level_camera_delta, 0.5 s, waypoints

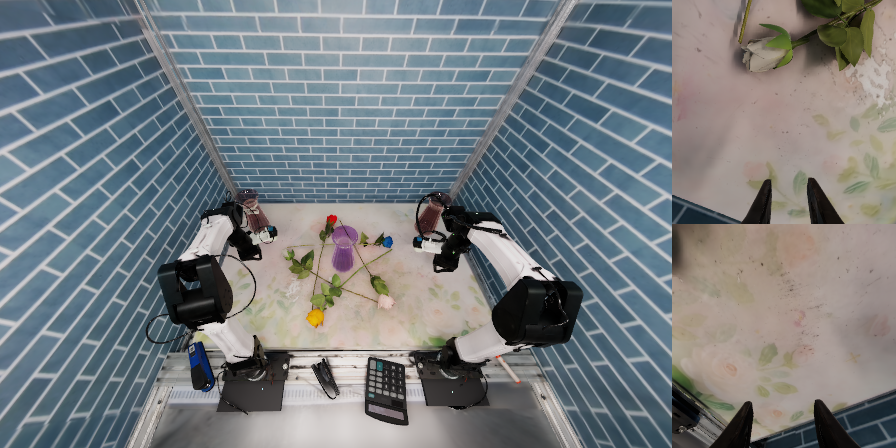R 380 652 350, 0 100 0, 49 0 87, 43. L -298 673 400, 18 98 8, 51 -2 -86, 26. Camera 803, 1 77 64, 100 -1 0

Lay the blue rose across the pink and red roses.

done
